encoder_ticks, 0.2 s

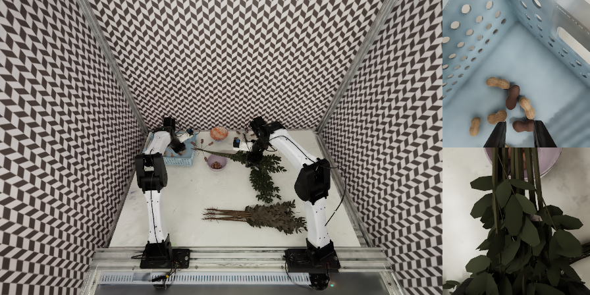R joints 24 125 120 -73 -17 -53, 410 -65 142, 5 35 -94, 98 -20 -2, 78. L joints 3 136 118 -48 8 53, 558 311 62, 39 -13 -91, -74 -64 -23, 26. Camera -115 55 888, 63 2 -78, 0 -100 -2
2324,3475,3418,1221,1851,1450,78,2079,3592,3391,1498,2143,2646,26

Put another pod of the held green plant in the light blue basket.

2324,3475,3418,1221,1851,1450,74,2072,3495,3415,1410,2152,2619,34
